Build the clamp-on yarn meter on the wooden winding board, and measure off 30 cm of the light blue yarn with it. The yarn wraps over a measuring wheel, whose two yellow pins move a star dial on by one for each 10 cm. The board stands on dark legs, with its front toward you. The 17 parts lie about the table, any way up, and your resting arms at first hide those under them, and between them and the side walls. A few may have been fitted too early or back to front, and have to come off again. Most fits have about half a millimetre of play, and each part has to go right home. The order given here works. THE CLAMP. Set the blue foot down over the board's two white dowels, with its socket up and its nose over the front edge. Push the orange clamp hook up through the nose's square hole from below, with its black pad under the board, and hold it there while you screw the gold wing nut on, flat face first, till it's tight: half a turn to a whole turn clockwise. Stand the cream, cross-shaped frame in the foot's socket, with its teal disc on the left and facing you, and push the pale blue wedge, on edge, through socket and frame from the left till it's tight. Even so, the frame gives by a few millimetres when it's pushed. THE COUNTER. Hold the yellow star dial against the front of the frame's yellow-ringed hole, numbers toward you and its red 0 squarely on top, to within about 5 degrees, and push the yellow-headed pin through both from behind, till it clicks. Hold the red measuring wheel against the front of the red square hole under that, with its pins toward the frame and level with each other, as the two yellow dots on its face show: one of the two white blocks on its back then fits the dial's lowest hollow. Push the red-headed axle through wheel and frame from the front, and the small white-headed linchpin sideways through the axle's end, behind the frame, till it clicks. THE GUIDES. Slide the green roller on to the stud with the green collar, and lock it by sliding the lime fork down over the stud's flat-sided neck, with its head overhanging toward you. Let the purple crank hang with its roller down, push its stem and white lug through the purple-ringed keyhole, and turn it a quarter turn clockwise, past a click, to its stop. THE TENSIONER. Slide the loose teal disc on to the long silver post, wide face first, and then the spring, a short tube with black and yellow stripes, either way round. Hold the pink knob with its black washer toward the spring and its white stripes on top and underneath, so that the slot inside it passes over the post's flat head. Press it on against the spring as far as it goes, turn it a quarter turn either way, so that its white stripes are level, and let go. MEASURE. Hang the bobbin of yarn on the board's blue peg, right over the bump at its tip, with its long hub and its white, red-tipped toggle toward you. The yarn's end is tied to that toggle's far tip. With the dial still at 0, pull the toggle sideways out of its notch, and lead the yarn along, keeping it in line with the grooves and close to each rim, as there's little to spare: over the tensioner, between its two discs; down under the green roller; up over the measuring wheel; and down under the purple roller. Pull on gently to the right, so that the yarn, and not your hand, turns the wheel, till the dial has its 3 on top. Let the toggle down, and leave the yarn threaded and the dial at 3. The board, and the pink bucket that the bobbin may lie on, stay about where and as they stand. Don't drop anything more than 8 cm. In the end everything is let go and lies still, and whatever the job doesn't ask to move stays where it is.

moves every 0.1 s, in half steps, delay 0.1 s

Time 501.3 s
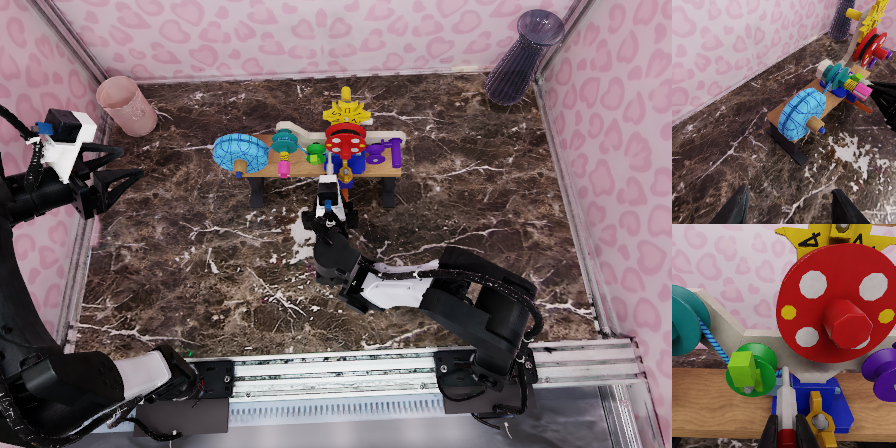C569 R494673341498502600600497502012 L417638331564545562570500428050

R499460502504502509490
R499464502504502509490
R502474501503502507490
R502486501
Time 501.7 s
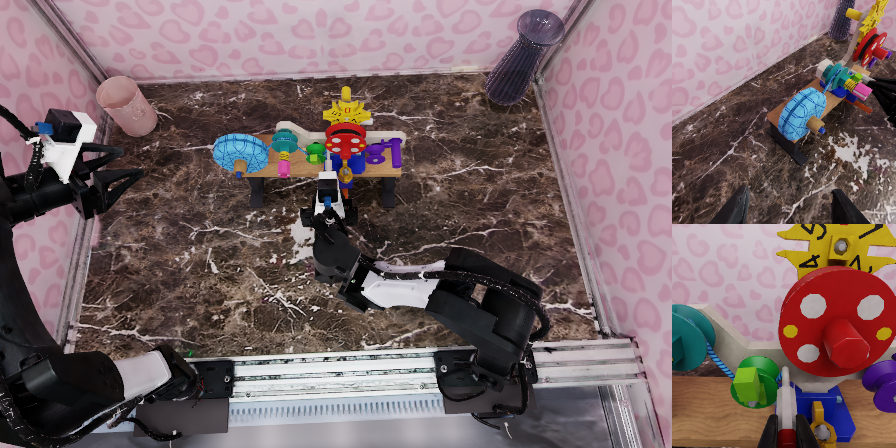C569 R493669342498500600600500502012 L417638331564545562570500428050

R503496499
hold
hold
hold
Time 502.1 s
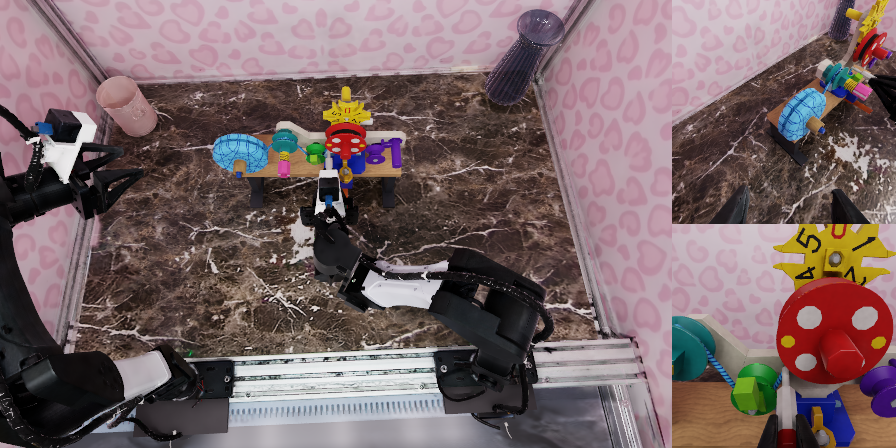C569 R494668342498500600600501502012 L417638331564545562570500428050

hold
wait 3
R494492499
R488482497
R482474496
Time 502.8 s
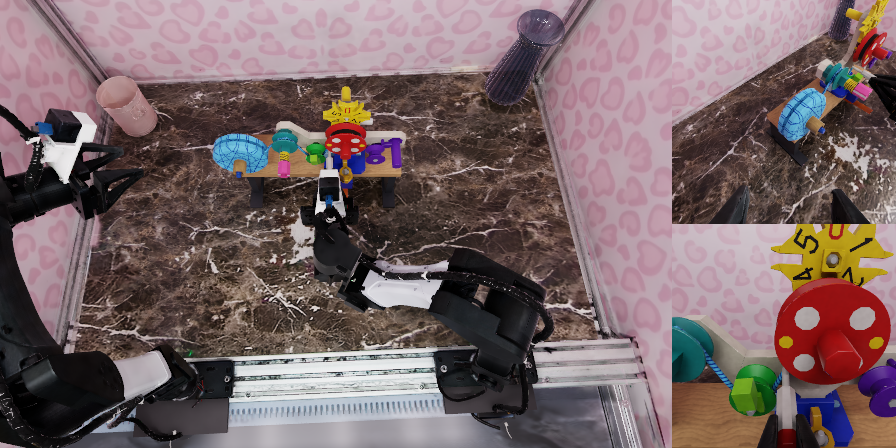C569 R493667342499499600600502501012 L417638331564545562570500428050

R481472493
R484470492
R485468493
R489466495
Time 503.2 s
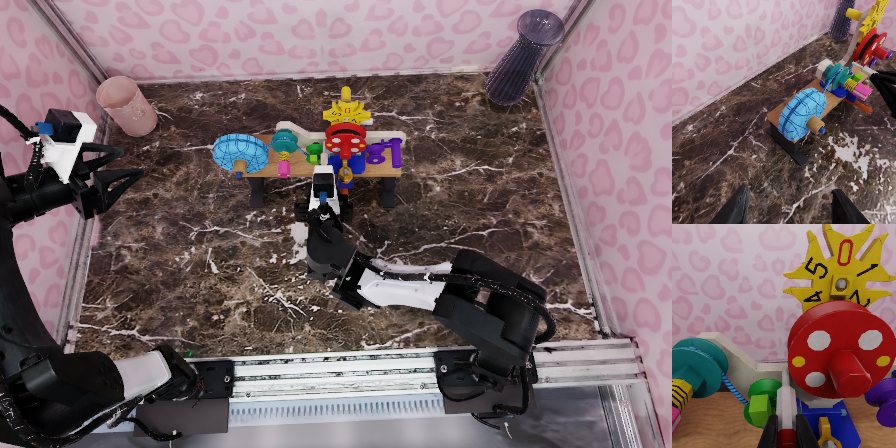C569 R491663342500499600600503501012 L417638331564545562570500428050

R490464497
R493466496
R496468495
R499470495499496495490
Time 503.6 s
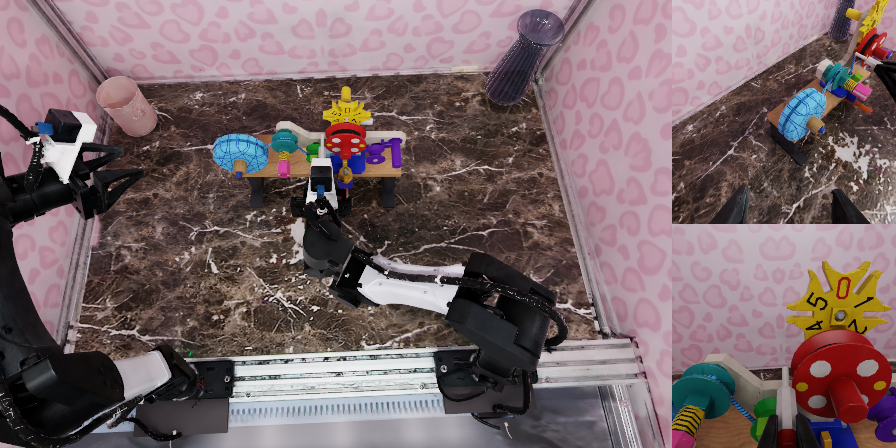C569 R490657342500499600600504500012 L417638331564545562570500428050

R501470494499496495490
R506470494
R509468496
R513472498
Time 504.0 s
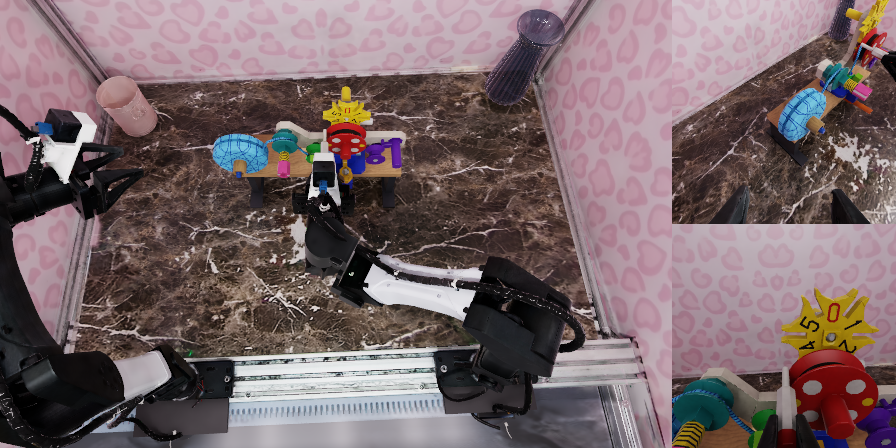C569 R492652341500499600600504500012 L417638331564545562570500428050

R514476499499496495490
R519482500499498495490
R521488501497496493490
R522498502496496491490
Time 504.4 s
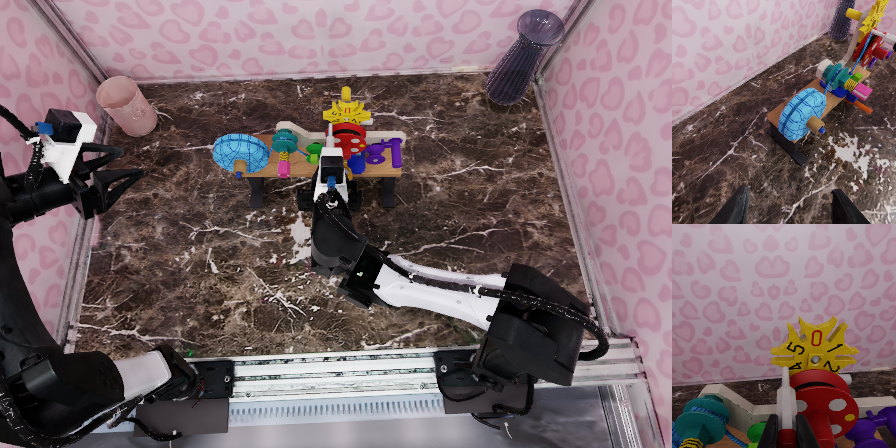C569 R495646340501498600600505500012 L417638331564545562570500428050

R522504502496496491490
R519512500496494491490
R509520501496494491490
R507524500495494490490
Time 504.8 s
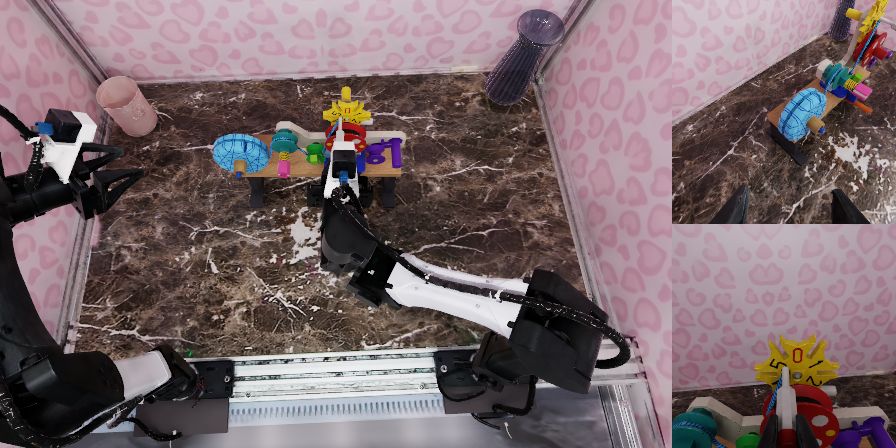C569 R499643341501497600600506499012 L417638331564545562570500428050

R507524500495494490490
R513522498495494490490
R514522499496496491490
R509522501496496491490
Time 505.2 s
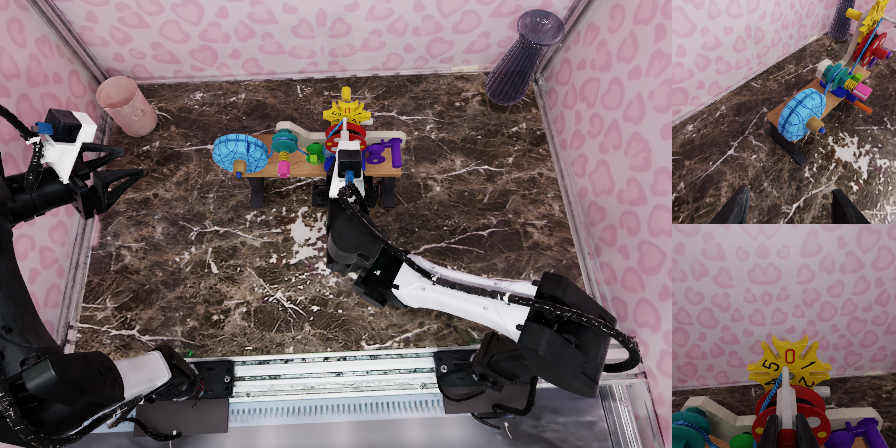C569 R501643340500498600600505500012 L417638331564545562570500428050

R502524501495496492490
R497522501495496492490
R497522501495496492490
R497522501496496491490
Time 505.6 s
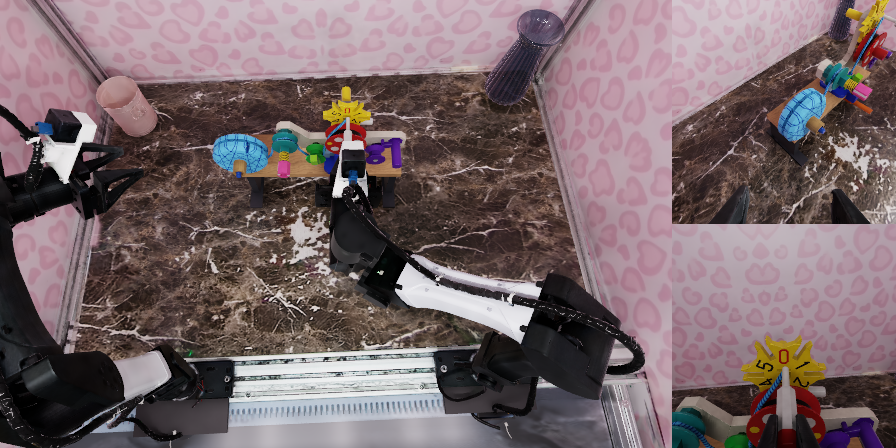C569 R502643341501498600600505500012 L417638331564545562570500428050

R497522501496496491490
R498520499495496492490
R498516499497496493490
R498508499
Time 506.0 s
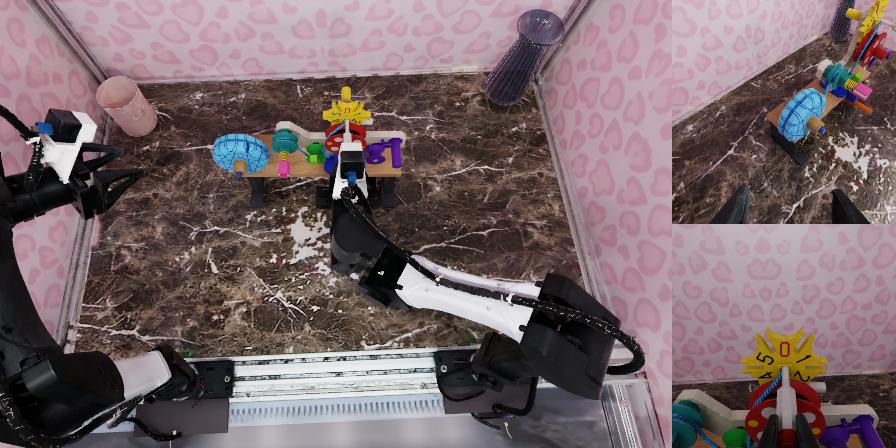C569 R501646341499500600600502501012 L417638331564545562570500428050

hold
hold
hold
hold
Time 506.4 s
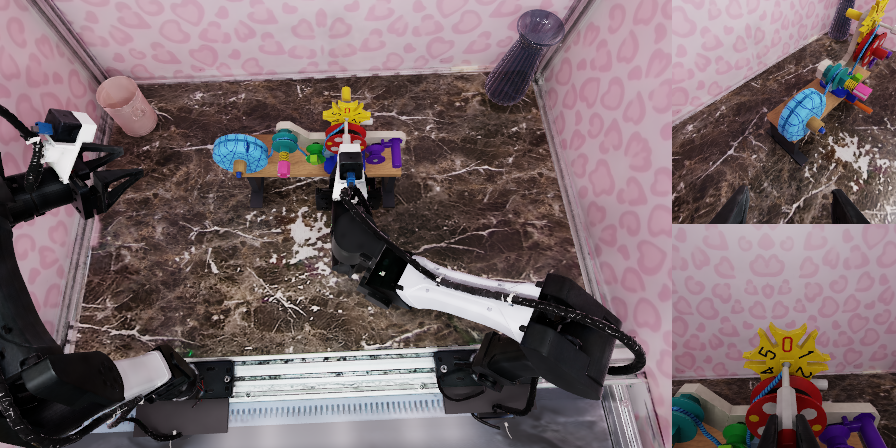C569 R501646340498500600600501502012 L417638331564545562570500428050

R511500502
R521502504
R530502504
R531502503
R527506502
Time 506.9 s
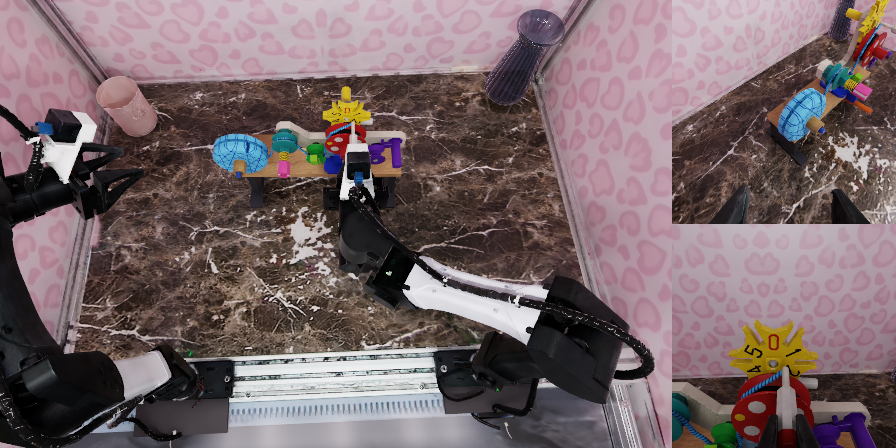C569 R506647341499500600600500501012 L417638331564545562570500428050

R525510501
R525514501
R525512501
R525512501503500507490
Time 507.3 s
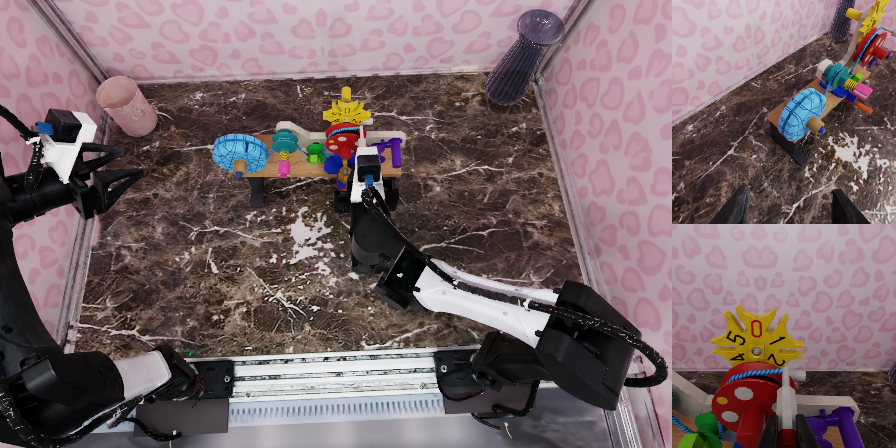C569 R510651341496501600600498504012 L417638331564545562570500428050

R522512502504500509490
R520514503504502509490
R518516501504502509490
R515518502503502507490
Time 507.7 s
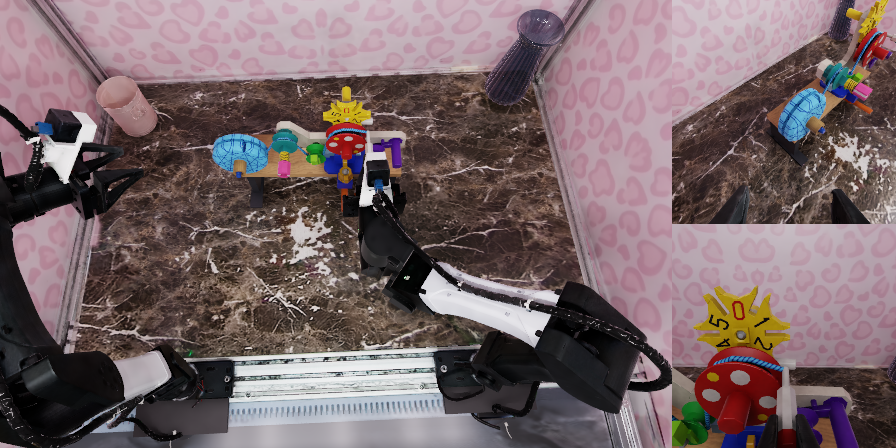C569 R512654341496501600600499504012 L417638331564545562570500428050

R512524503503502507490
R507526504503504507490
R502530504501504505490
R497538505
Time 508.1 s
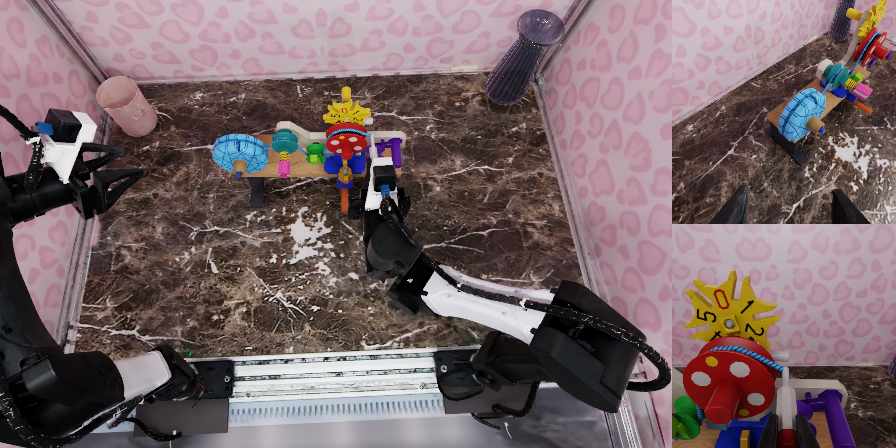C569 R513657341495500600600501505012 L417638331564545562570500428050

R497540505
R498532503
R496532502
R496528502
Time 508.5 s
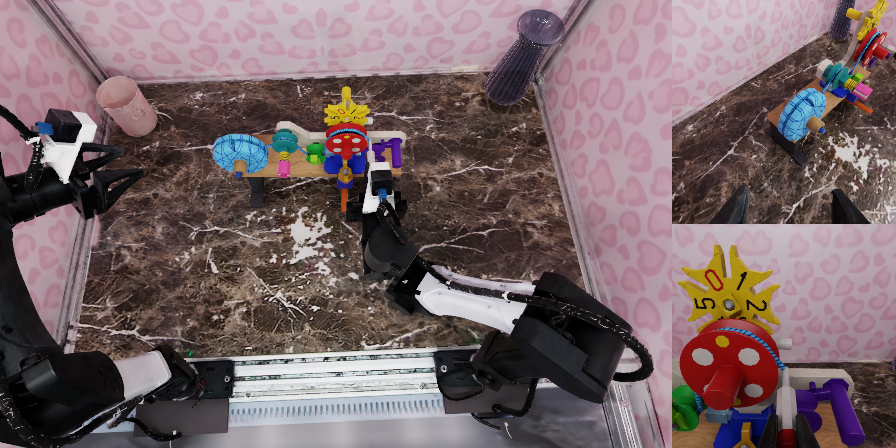C569 R513661341495500600600501505012 L417638331564545562570500428050

R493530503
R495532504
R496534502
R495534501
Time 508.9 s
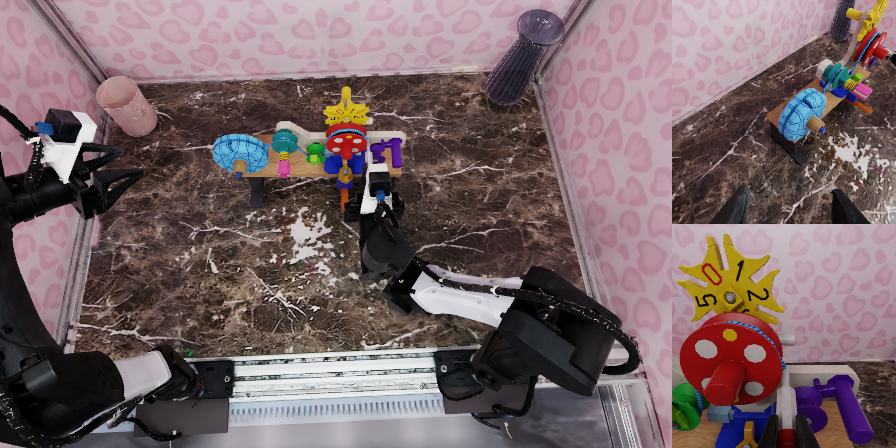C569 R512662342495499600600503505012 L417638331564545562570500428050

R496534500
R496530500
R497526498
R498522499
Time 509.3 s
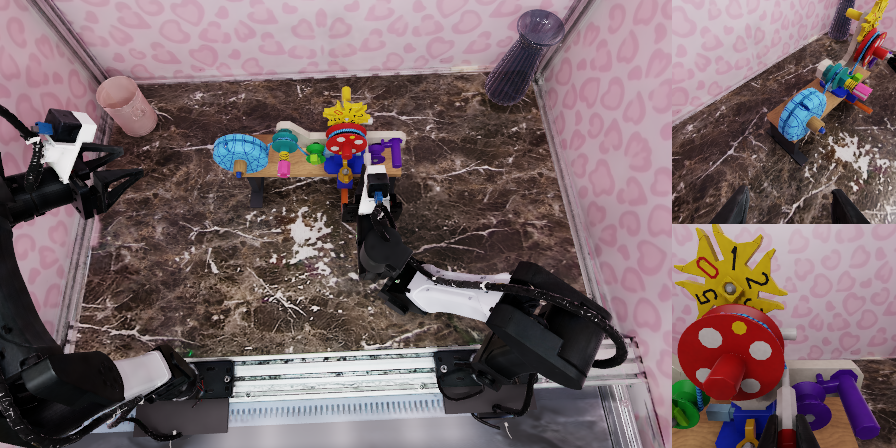C569 R511664342496499600600503504012 L417638331564545562570500428050

R498522499
R497522498
R497522498
R498520499
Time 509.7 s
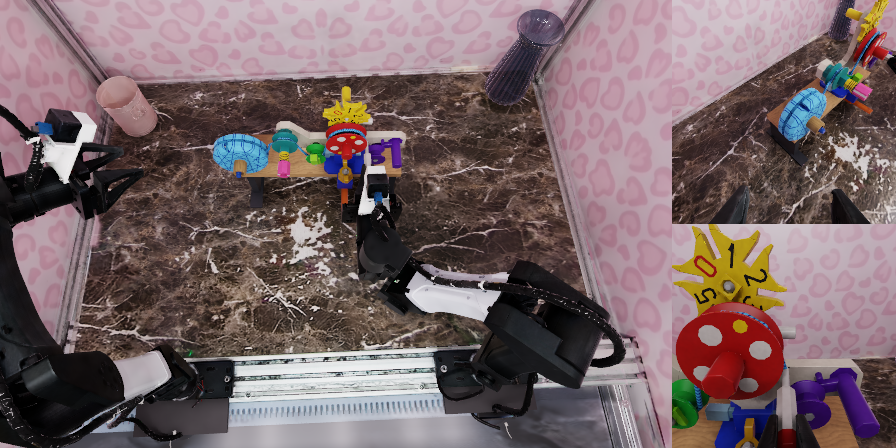C569 R511665342497499600600503503012 L417638331564545562570500428050

R500514500
R501506498
hold
hold
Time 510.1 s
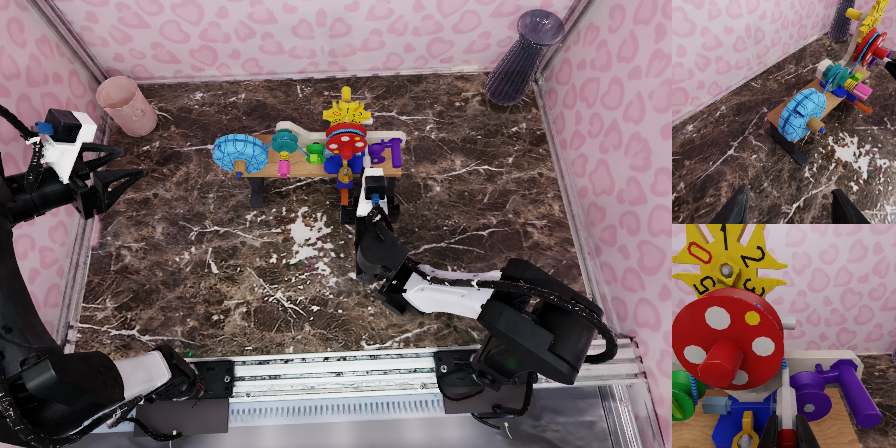C569 R511667342498500600600502502012 L417638331564545562570500428050

hold
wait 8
R493508500
R487516502
R483524501
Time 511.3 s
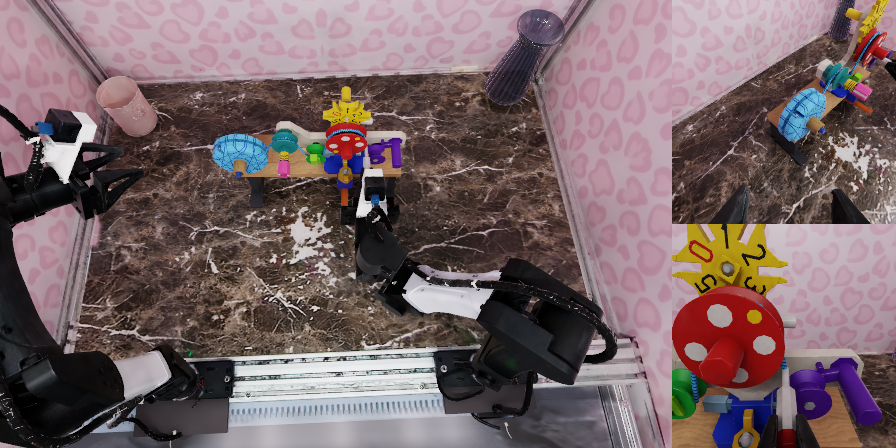C569 R511667341498500600600502502012 L417638331564545562570500428050

R485528502
R489526503
R493522503
R499520502
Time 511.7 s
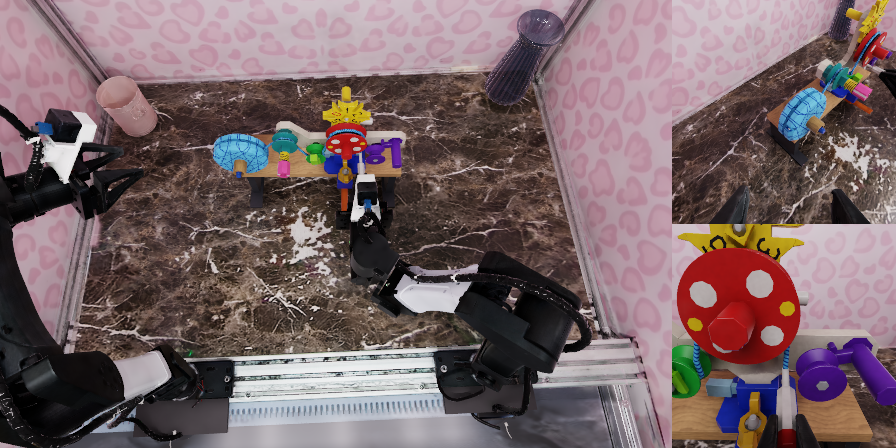C569 R509673342498501600600500502012 L417638331564545562570500428050

R503520502
R509522501
R513524501
R521522504
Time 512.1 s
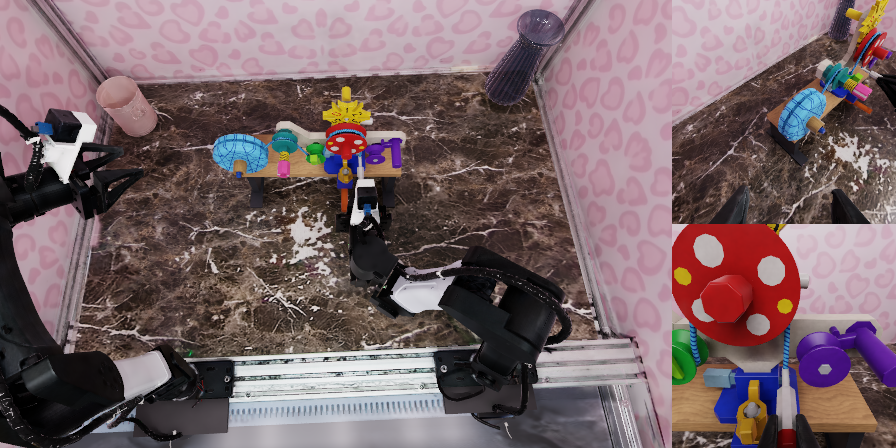C569 R509678341498501600600501502012 L417638331564545562570500428050

R525518506
R527512505
R529510506
R529504506
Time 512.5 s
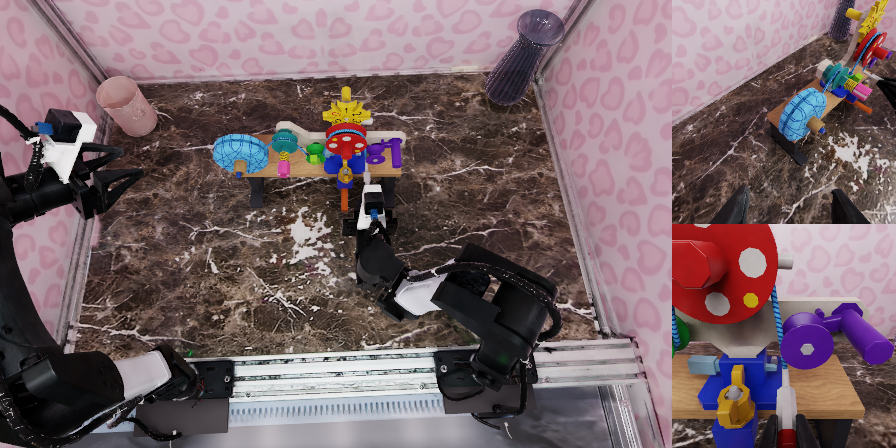C569 R514681341498501600600500502012 L417638331564545562570500428050

R529500506
R519496507
R520492505
R520488505
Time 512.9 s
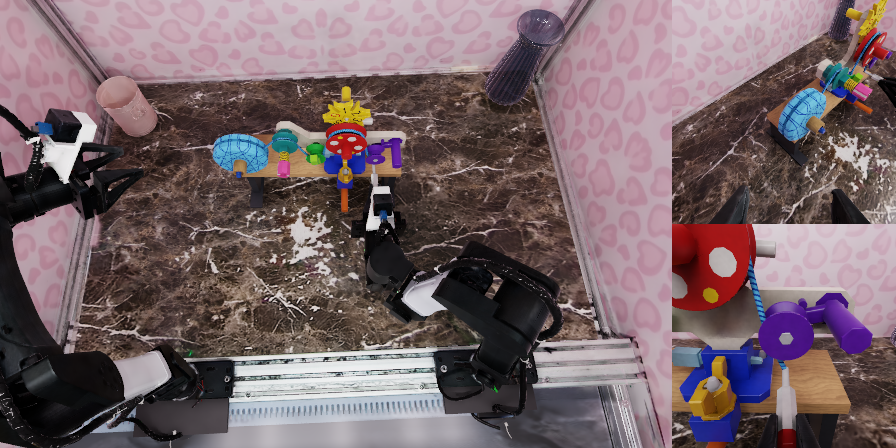C569 R517683341497502600600500503012 L417638331564545562570500428050

R523486505
R523482505506502506490
R522478506506502506490
R522478506506500506490
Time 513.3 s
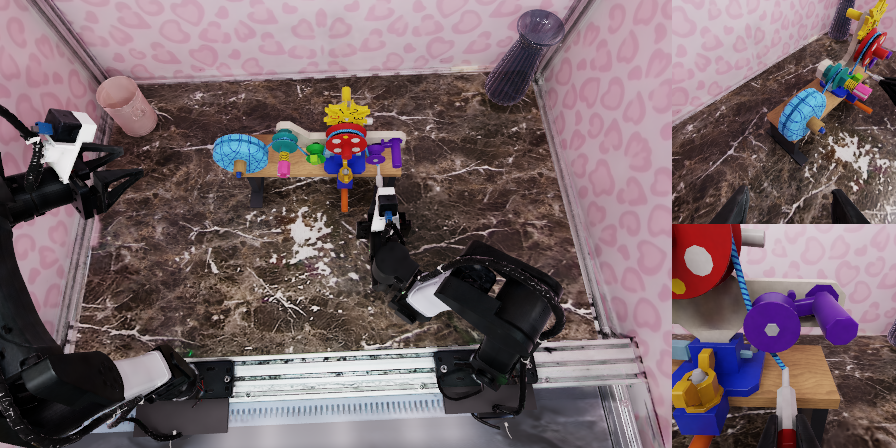C569 R520684341497503600600499503012 L417638331564545562570500428050

R520478505506500506490
R516478505506502506490
R511478505506502506490
R509478505506502506490
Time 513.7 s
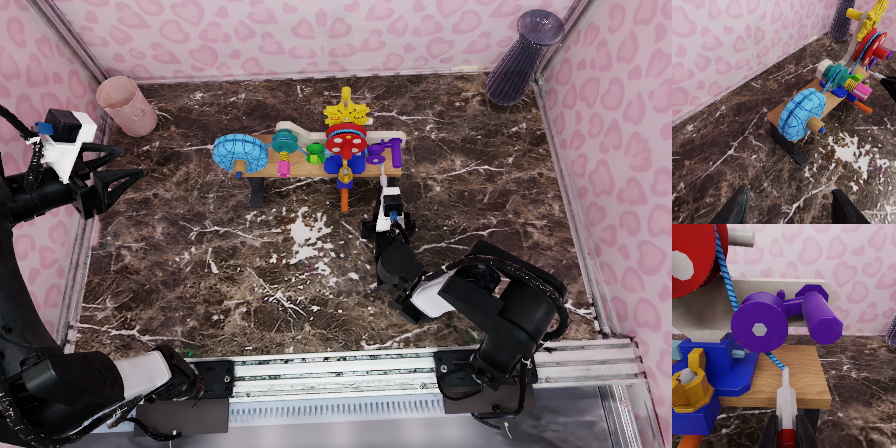C569 R521684341497503600600499503012 L417638331564545562570500428050

R509478505506502506490
R507478504506502506490
R507478504506502506490
R507478504506502506490
R503482502504500505490
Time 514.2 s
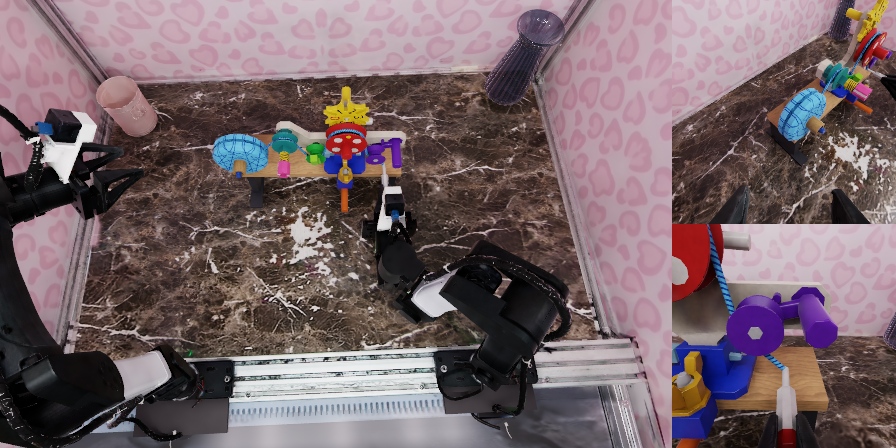C569 R522683341498502600600500502012 L417638331564545562570500428050

R499488502
R497494501
hold
hold
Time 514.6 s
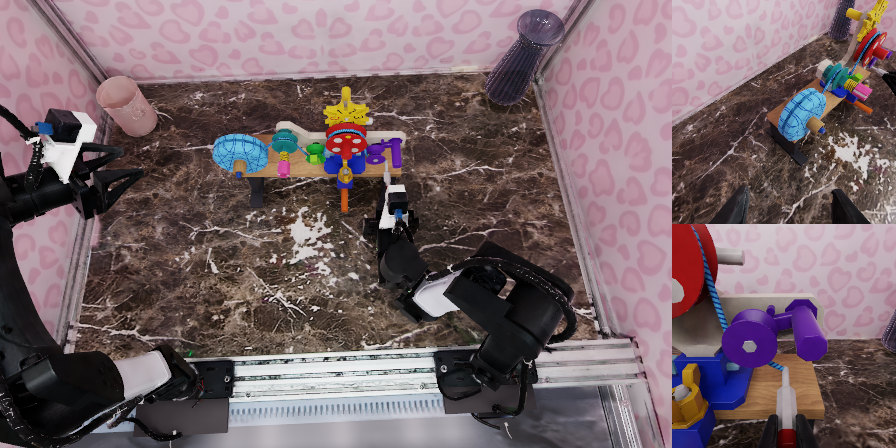C569 R523681341498500600600501502012 L417638331564545562570500428050

hold
R512500500496500500490
R525500501491500499490
R537500501487500499490
R540508503480500497490
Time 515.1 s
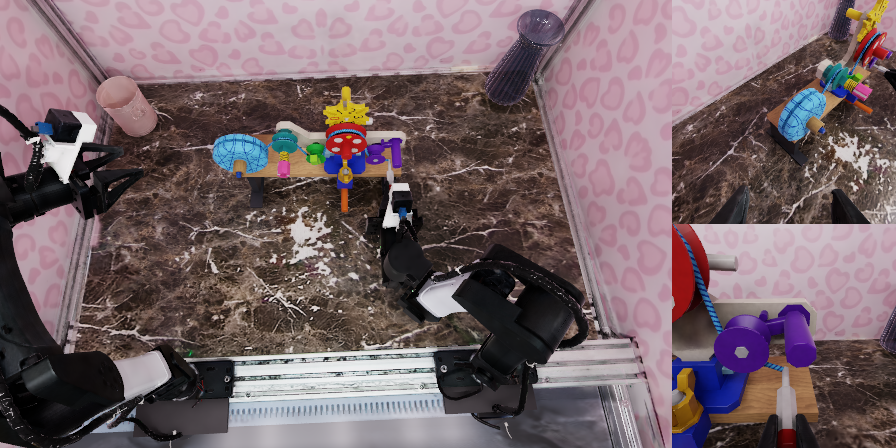C569 R525678342497501600600503503012 L417638331564545562570500428050

R543522503475500494490
R547534503472502492490
R550540502473504491490
R548542501473504491490
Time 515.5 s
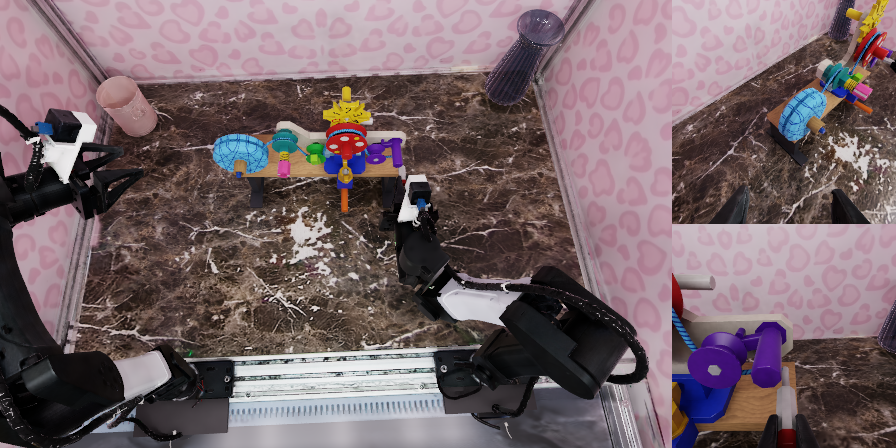C569 R531676342496507600600505504012 L417638331564545562570500428050

R549544500473504491490
R546540498475502492490
R546540498474500493490
R547540496474500493490
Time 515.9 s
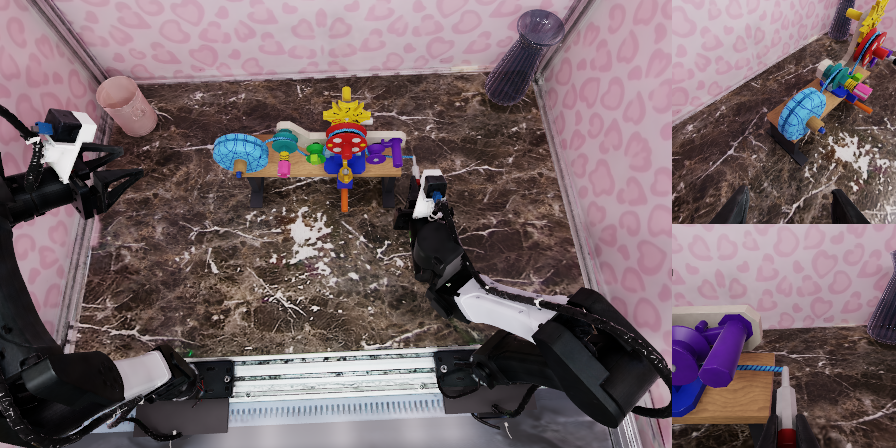C569 R540677343497516599600504502012 L417638331564545562570500428050

R544540497474500493490
R543540495475500494490
R543542495474500493490
R543538495475500494490
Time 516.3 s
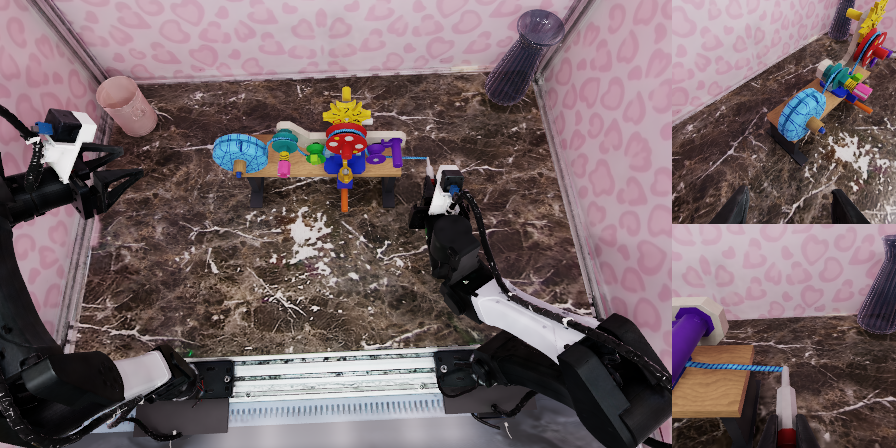C569 R545679343497523597600503502012 L417638331564545562570500428050

R545536495475500494490
R545534495475500494490
R531530495480500495490
R528528496480500495490
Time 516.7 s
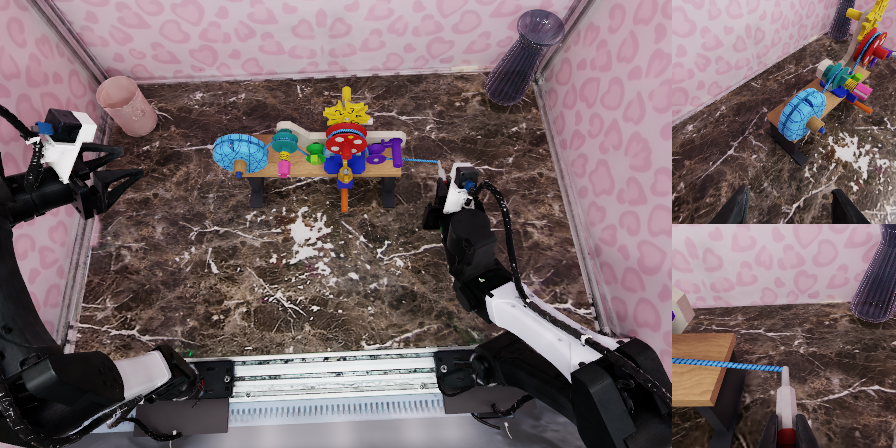C569 R552681343497530595600504502012 L417638331564545562570500428050

R524524498482502496490
R526514499486502496490
R520506503490502497490
R518504501490502497490
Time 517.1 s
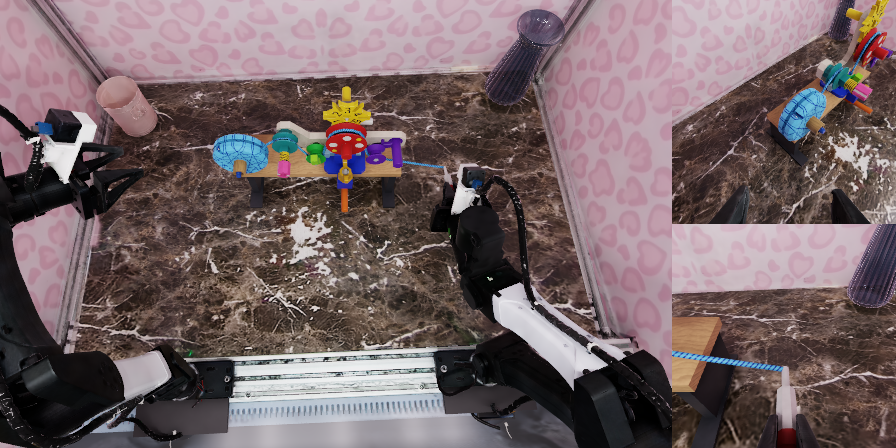C569 R555684342497537593600504502012 L417638331564545562570500428050

R518502504490502497490
R521500504490502497490
R526502504491502495490
R521504504491502495490
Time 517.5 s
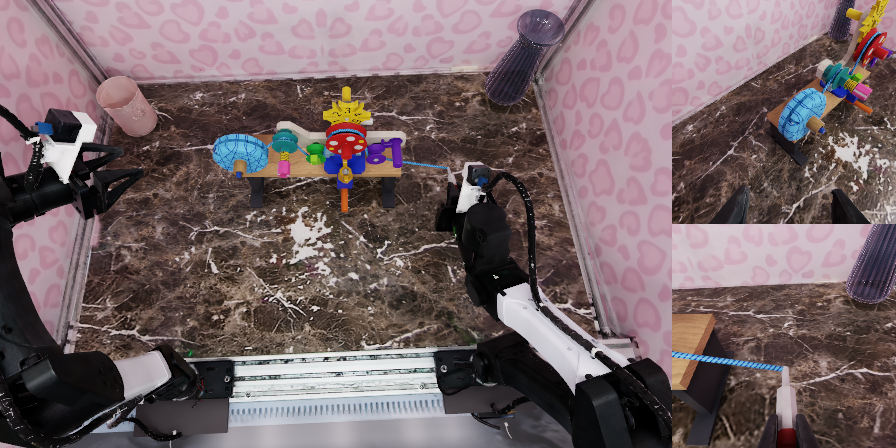C569 R557684343496539592600504503012 L417638331564545562570500428050

R515504502491502495490
R510502503493502496490
R507498504
R507496504
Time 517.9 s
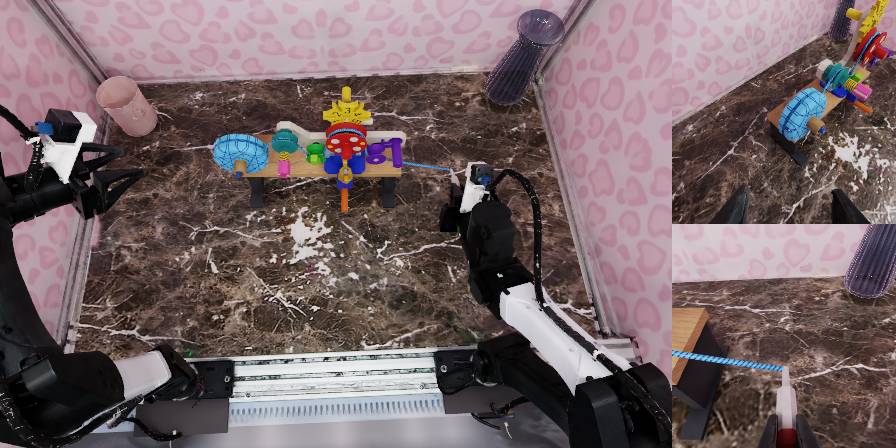C569 R558685342496541591600503503012 L417638331564545562570500428050

R507494504
R507496504
R506498501
R504500500
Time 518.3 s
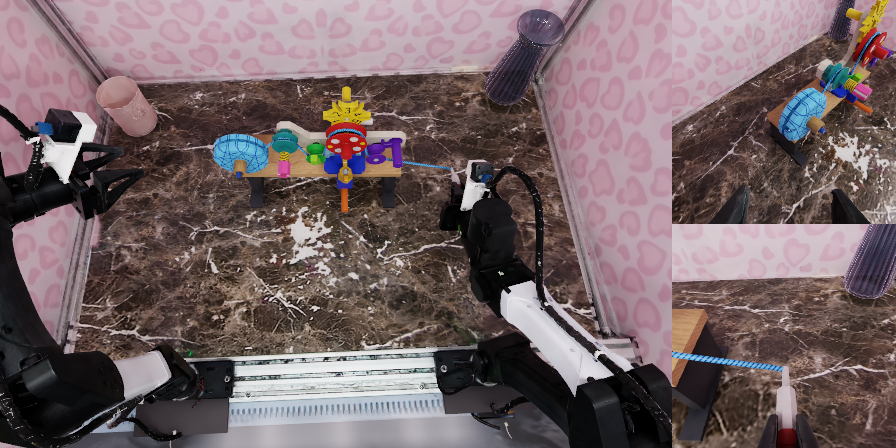C569 R559684343496542591600503503012 L417638331564545562570500428050

R504502500
R504500500
R504500500
R504500500
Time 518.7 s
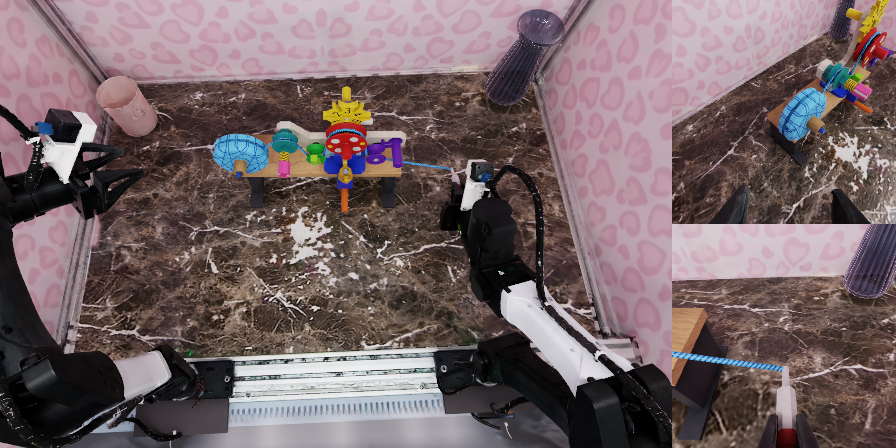C569 R559684343497542591600502503012 L417638331564545562570500428050

R504500500
hold
hold
hold
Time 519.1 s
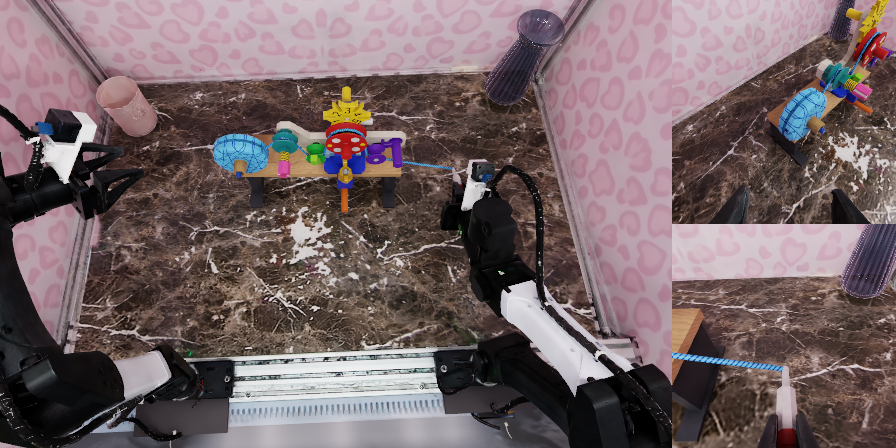C569 R559684343498542591600502502012 L417638331564545562570500428050

hold
hold
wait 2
R487518502
R475534503497500501490
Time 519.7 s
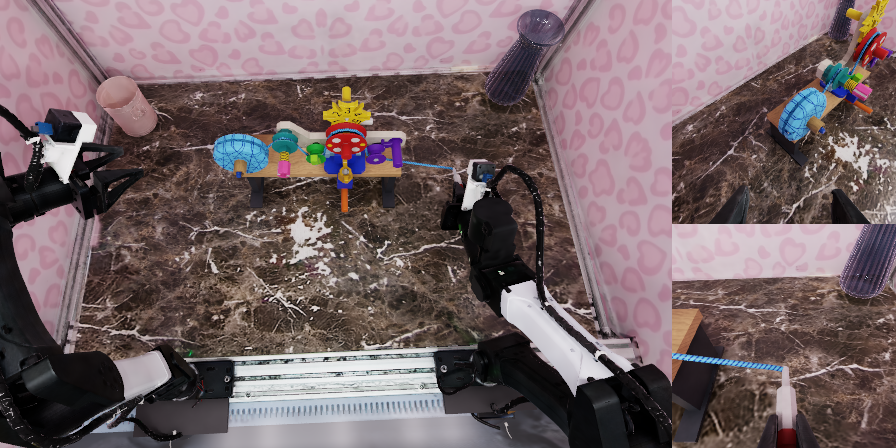C569 R559684343498542591600502501012 L417638331564545562570500428050

R466550503496500500490
R462560500493502500490
R463556499
R461552499497502505490
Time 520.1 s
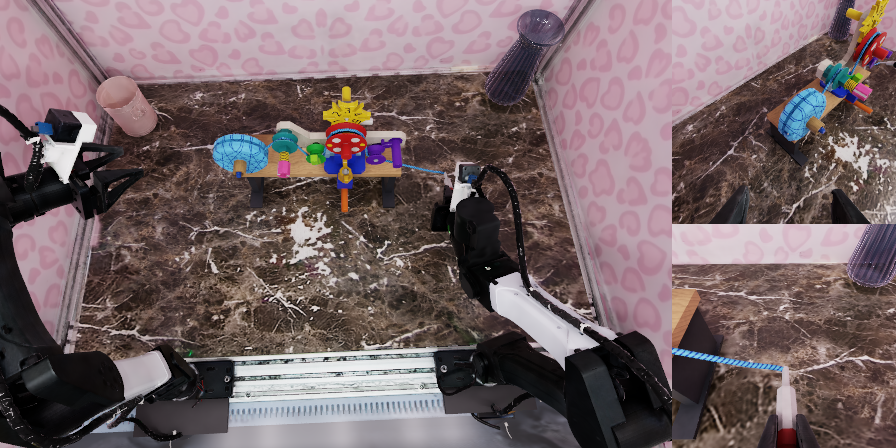C569 R554694344500547588600498501012 L417638331564545562570500428050

R461548499499500506490
R459544498500500507490
R456542499502500508490
R455542496502500508490
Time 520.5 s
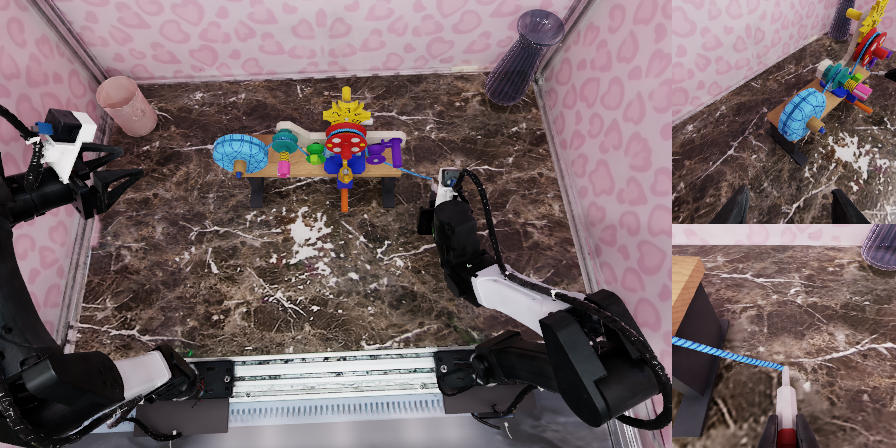C569 R549701345500549587600498501012 L417638331564545562570500428050

R457540497502500508490
R464534497501502505490
R472528497501502505490
R482520496
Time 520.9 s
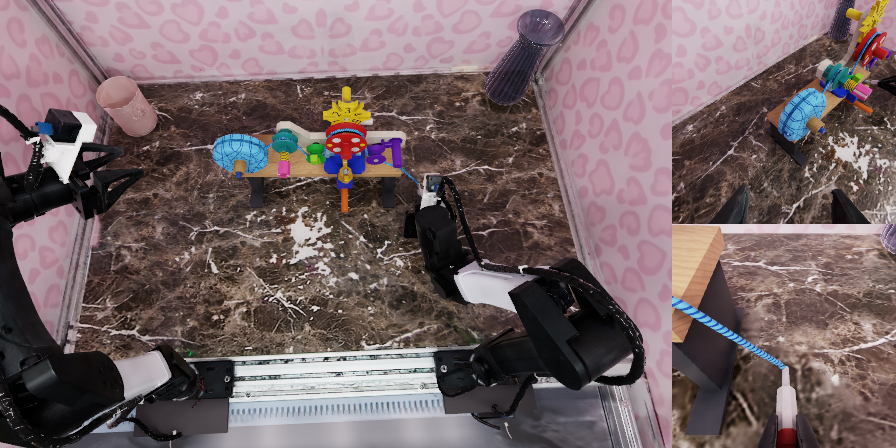C569 R544705345500549587600499501012 L417638331564545562570500428050

R483518497
R484520495
R480524495
R481526493
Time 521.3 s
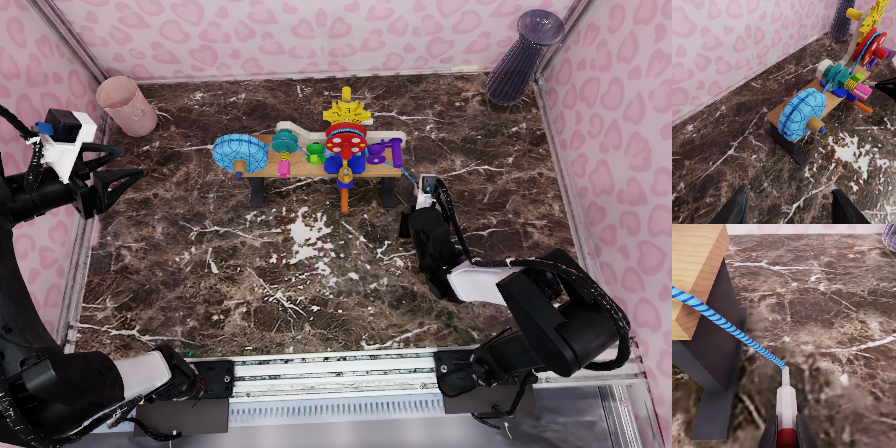C569 R542706345500548588600500500012 L417638331564545562570500428050

R481528493493498503490
R482530491493498503490
R487528490495498501490
R488526488493498500490
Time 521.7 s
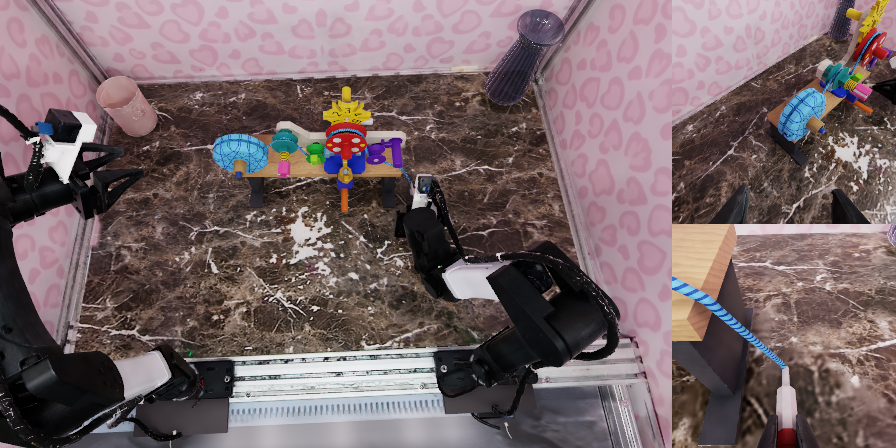C569 R540708346500547588600501499012 L417638331564545562570500428051

R492524486493498500490
R494524487493498500490
R492524486493496500490
R492524486493496500490
